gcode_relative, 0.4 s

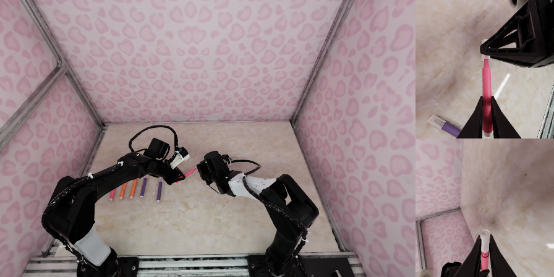R 374 -24 101, 64 49 -59, -48 -36 -80, 14. L 325 53 105, 17 -58 -80, -77 -59 26, 14. Camera -114 -58 881, 64 0 -77, -2 -100 -1

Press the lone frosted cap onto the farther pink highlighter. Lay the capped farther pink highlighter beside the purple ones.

T1 G91 G1 X-16.2 Y21.3 Z1.0 A1.1 B0.8 C2.5 S8.7
T2 G91 G1 X9.9 Y-12.2 Z8.0 A-2.2 B-2.6 C-0.6 S8.8
